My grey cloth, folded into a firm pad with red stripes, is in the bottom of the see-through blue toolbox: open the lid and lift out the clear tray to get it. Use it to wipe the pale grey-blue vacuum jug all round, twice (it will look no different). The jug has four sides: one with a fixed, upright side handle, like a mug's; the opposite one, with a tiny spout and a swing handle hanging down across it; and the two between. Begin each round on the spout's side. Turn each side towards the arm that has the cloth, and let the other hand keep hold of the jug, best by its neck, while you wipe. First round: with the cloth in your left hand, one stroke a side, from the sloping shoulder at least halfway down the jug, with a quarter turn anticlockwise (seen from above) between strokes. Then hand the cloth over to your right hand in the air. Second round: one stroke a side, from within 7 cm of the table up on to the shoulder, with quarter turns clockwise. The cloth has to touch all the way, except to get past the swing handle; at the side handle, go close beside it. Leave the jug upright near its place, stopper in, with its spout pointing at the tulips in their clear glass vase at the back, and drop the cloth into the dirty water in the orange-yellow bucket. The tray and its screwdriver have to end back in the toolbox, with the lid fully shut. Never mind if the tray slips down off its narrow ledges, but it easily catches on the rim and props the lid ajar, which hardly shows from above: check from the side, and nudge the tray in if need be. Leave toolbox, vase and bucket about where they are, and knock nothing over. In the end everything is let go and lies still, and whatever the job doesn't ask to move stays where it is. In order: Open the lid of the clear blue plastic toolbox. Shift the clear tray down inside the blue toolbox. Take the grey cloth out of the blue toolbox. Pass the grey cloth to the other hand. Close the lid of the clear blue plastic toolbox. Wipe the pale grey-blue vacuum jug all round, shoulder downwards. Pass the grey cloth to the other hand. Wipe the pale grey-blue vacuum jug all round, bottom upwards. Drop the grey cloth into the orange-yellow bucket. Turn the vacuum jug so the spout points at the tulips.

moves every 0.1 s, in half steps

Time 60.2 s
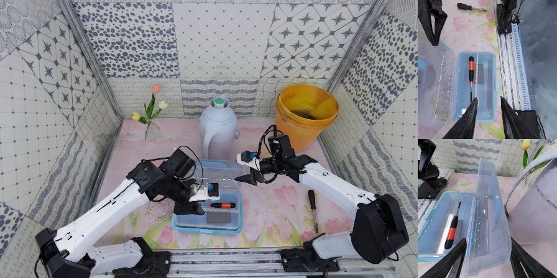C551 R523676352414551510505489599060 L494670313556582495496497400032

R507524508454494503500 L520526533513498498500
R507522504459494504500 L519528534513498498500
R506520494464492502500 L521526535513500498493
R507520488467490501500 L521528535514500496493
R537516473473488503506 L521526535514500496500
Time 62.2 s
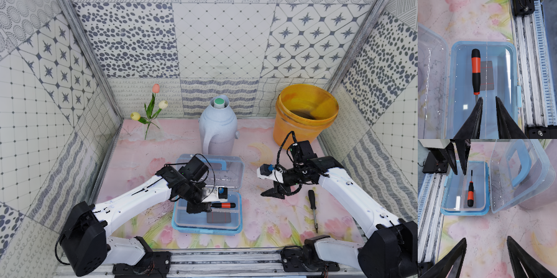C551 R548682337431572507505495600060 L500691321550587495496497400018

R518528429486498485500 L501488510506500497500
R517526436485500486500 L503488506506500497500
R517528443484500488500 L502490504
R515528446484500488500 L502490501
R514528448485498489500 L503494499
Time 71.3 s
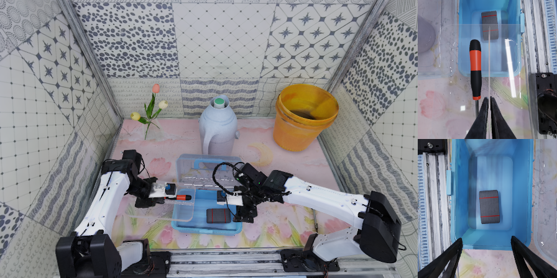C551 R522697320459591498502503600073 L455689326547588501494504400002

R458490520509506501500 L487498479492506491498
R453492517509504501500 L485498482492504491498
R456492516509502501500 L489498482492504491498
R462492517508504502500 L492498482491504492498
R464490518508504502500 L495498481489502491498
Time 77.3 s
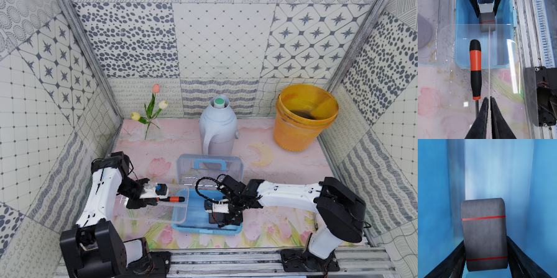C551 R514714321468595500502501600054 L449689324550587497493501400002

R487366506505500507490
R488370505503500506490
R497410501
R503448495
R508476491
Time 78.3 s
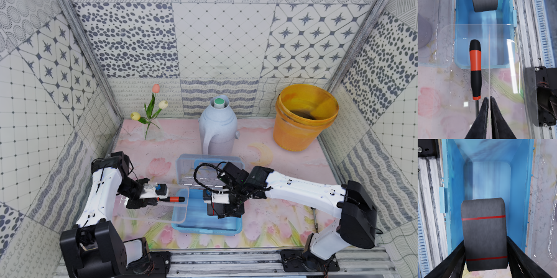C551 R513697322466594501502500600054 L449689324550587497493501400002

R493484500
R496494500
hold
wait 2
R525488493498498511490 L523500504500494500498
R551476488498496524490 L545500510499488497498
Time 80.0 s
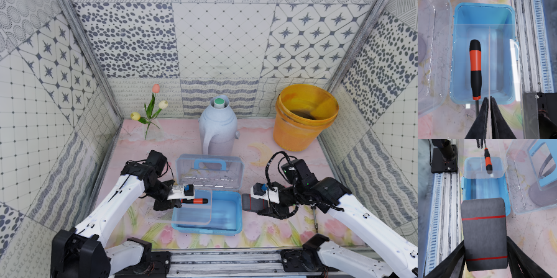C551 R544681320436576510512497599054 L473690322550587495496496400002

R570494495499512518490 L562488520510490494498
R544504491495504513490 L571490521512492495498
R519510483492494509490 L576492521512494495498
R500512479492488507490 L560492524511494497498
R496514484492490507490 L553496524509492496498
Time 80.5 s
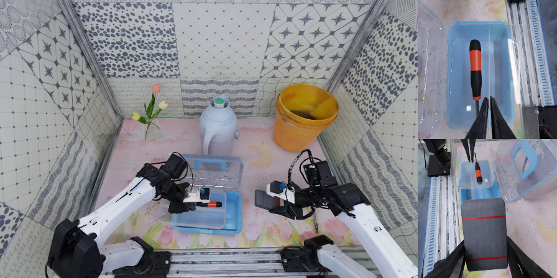C551 R552678320432572517518494598054 L485691320550587493493496400002

R495512488493494505490 L549496526510492494498
R496514491491496504490 L551494527512494495498
R496514491491496504490 L543492525513496494498
R496514491491496504490 L538492527513496494498
R498512492494498503490 L536490530513496494498
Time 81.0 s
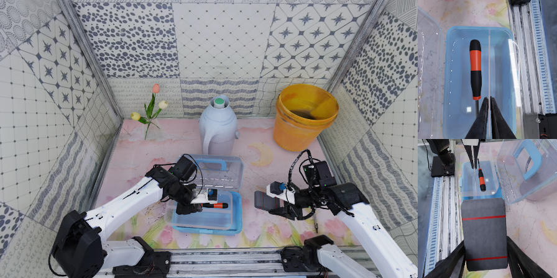C551 R552679319431571514516497599054 L491693320549587493494495400002

R499508495 L535492527513496494498
L535492527511498493498
L535488527514496492498
L533490526513498494498
L534488525513498494498
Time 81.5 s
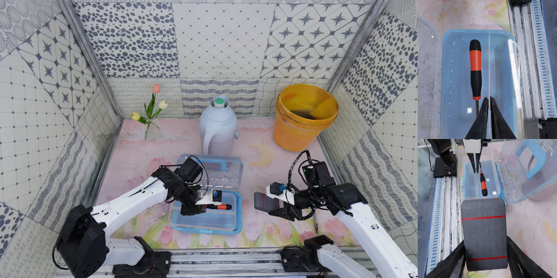C551 R552680319430571512516498599054 L495695319548587492493494400002

L528486528511498493498
L525484528512496491498
L521480531515496490498
L520478530515496490498
L519478527514498492498
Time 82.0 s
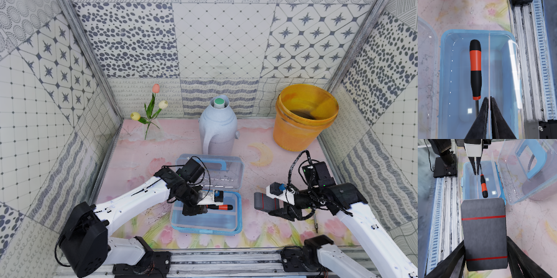C551 R552680319430571512516499599054 L496695320548588492493494400002

L519480527514498492498
L516480523512498491498
L514482520511498493498
L511486513507498495498
L505488507
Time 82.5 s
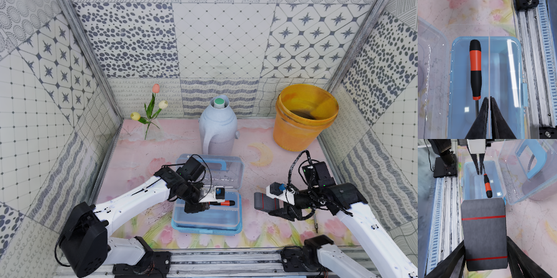C551 R552680319430571512516499599054 L498694323550586497494499400002

L501492503
L498496499
hold
hold
hold
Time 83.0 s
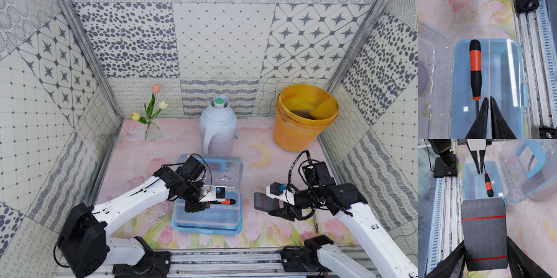C551 R552680319430571512516499599054 L498693323551586498495501400002

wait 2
L500512500
L502520501
L502524501
L500530500
L496538495
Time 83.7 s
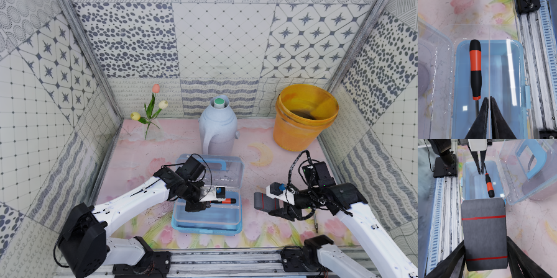C551 R552680319430571512516498599054 L499693324552585499495502400002

L496540495
L496540495
L496534495
L498530496
L496526495
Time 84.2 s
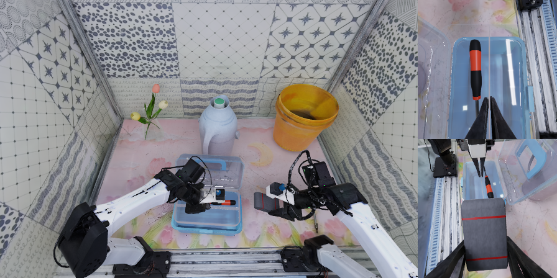C551 R552680319430571512516498599054 L499696323552585499495502400002

L496524495495500504498
L496524495495500504498
L494526494495500504498
L496522495495500504498
L497512498
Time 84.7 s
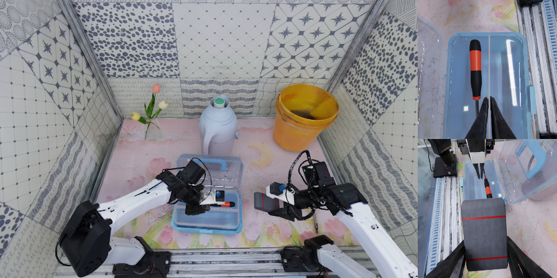C551 R552680319430571512516498599054 L498699323551586498495500400002

hold
hold
hold
L501500498500502500514
L501500498500502500514
L500500500500500500512
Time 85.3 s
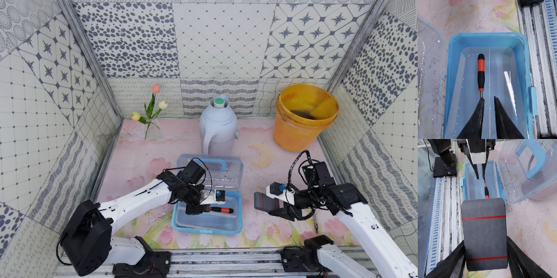C551 R552680319431571512516498599054 L499699323551586498495501400014

hold
L498502496
L498502496
L492472491494496503500
L486444487489492507500
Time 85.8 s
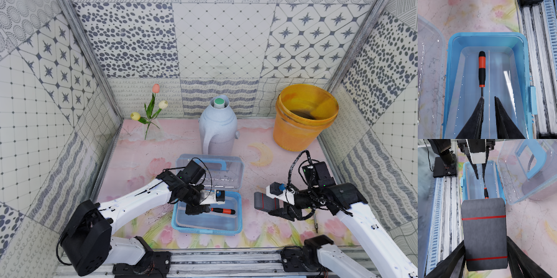C551 R552680319431571512516498599054 L498698323551586497495500400015

L488438489490492506500
L498430492491478499505
L504434489486464496505
L511428488484452491511
L516418496485444486509
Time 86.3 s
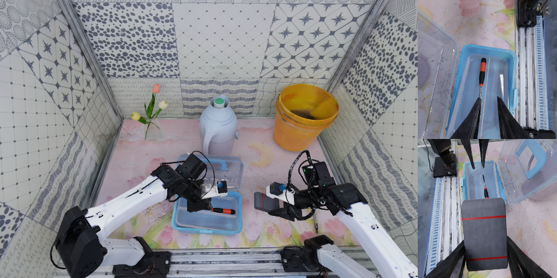C551 R552680319431571512516498599054 L500685322554584500510494401025

L515416497484442484505
L513416498482440483500
L513416498481442482509
L509416496480442479509
R483494513514496492490 L506414494478442478505
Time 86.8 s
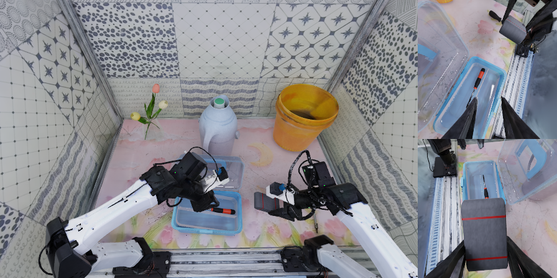C551 R552680319431571512516498599054 L504672320561579509536482408036

R464490526529494487490 L504412493477444475500
R438468536543496490490 L501412491477446473508
R426448547552506498490 L500412493475446472508
R417420547555516513490 L498412492474450469505
R411398546554522527490 L498406492473450466500
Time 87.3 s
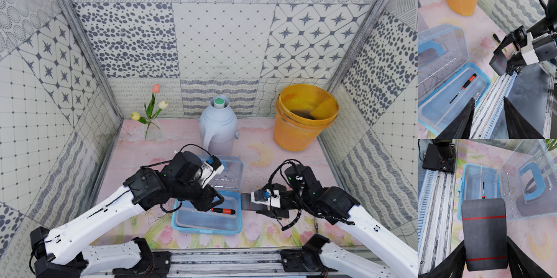C551 R538676319432570523506474596054 L506656317570569518557460428043

R409382526545522538490 L494408490474456464508
R410374508538520545490 L491408488474460464508
R418366489529516554490 L487410486476462465505
R427360478521512559490 L486412485475466467500
R453384493516514548490 L487436490482474476500
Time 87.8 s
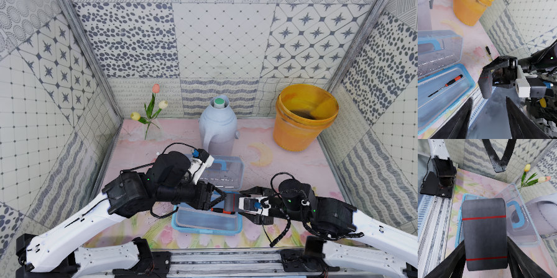C551 R522661313419550532511460591054 L505641312580557522558438447051

R474412508509514536490 L487460502488480484500
R488434521507516525490 L492480507495486493500
R492446518505512519490 L493486508499490497500
R494450515504508516490 L496486507502492497500
R493450512504506516490 L496486507504494498500
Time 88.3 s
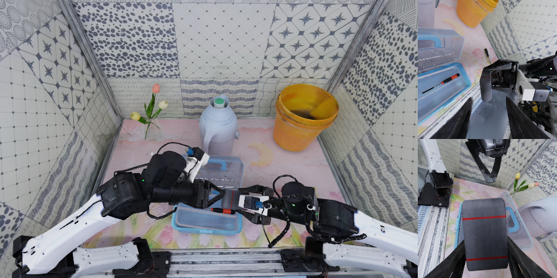C551 R521657314418544537518459589054 L504639312580555524559434454051

R493456508505504515490 L497486505504496498500
R495474504504502509490 L497488505
R498490503 L496492502
hold
hold
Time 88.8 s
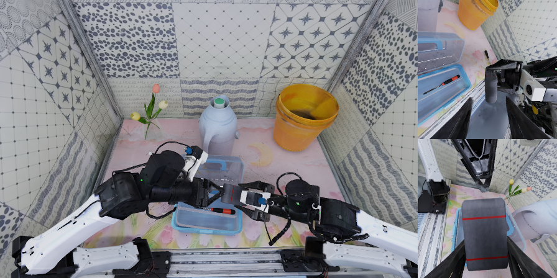C551 R520651315416537539523459588054 L504637312580554526559434454051

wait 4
L518506506501500498500
L535512511503498495500
L548524514
L556538514
L554542515500498500500
L549538515
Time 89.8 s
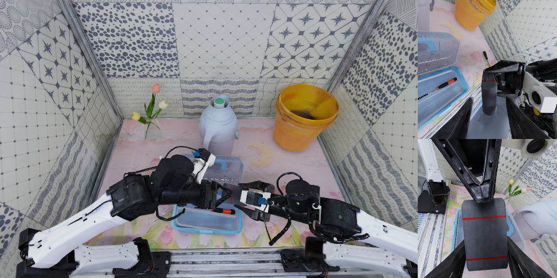C551 R520651315416537539523459588054 L510641313581553526558434452051

L541534512498498499500
L528524507
L524518507
L524520507
L525528505499498502500
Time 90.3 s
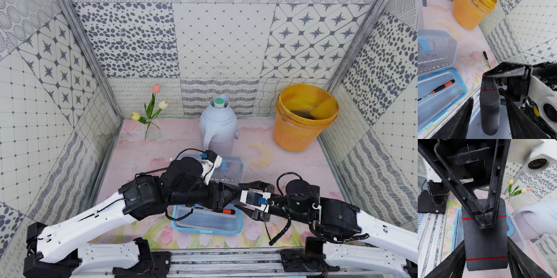C551 R520651315416537539523459588054 L514644314581553526558434452051

L525530505
L525530505
L522530506496498502500
L519528507
L516522505
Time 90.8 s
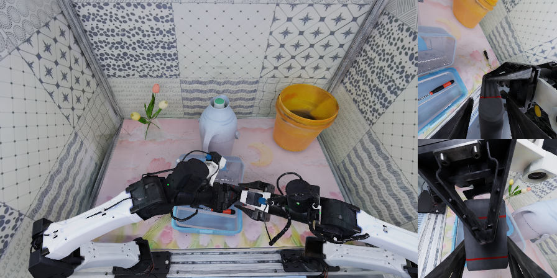C551 R520651315416537539523459588054 L517646314580554526559434453051

L511520504
L510518503
L510518503
L510518503
L508516502
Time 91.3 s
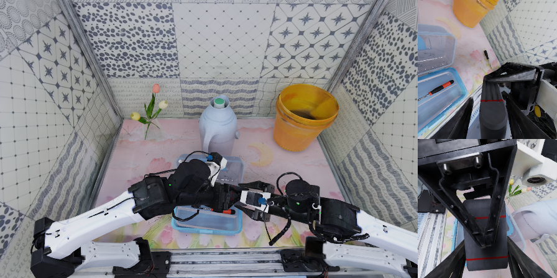C551 R520651315416537539523458588054 L517648315580554526559434454051

L506510501
hold
hold
hold
hold
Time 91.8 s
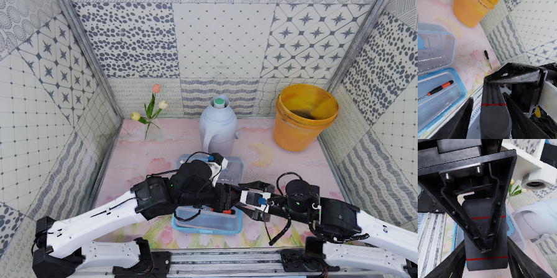C551 R520651315416537539523458588054 L518649315580554526559434454051

hold
L498502499500500500461
L498502499500500500461
L498500499500500500478
L495504501501500503487
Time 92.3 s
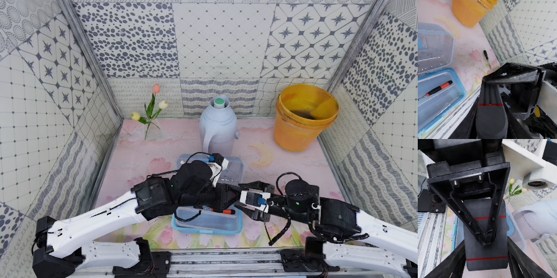C551 R520652315416538539523458588054 L519648314581553526559434454025

L495504501501500503487
L496504500501500503487
R500500500500500500521 L497504498
R500500500500500500521 L496502500
R500500500500500500516 L497502501
hold
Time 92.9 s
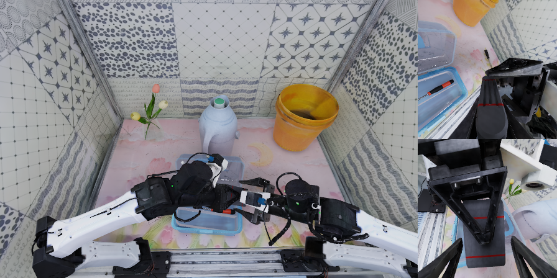C551 R520652315416538539523458588073 L518649314580555526560434454025

hold
L500496500
R508508498500498500500 L481492493499502502490
R515516495500496500500 L461488484496504507490
R528536488499490497500 L443466479500508504490
